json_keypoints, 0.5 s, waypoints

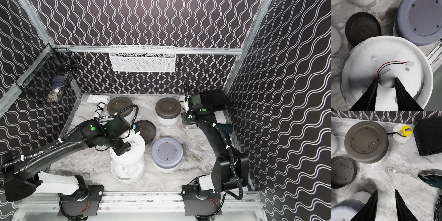R 344 -245 184, 51 8 -85, 15 -99 -1, 34. L 170 75 192, 22 -27 -94, -78 -63 0, 35. Camera -153 -94 885, 62 -3 -78, -1 -100 3
{"right": {"points": [282.2, -254.6, 286.3, 339.8, -218.0, 183.9, 347.7, -271.8, 183.6]}, "left": {"points": [144.4, 106.8, 304.4, 149.0, 57.5, 191.8, 191.5, 91.7, 191.8]}}

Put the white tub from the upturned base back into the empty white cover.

{"right": {"points": [282.2, -254.6, 286.3, 339.8, -218.3, 183.9, 347.6, -271.5, 183.6]}, "left": {"points": [107.1, 124.0, 295.9, 111.8, 76.1, 184.0, 147.3, 97.8, 183.9]}}
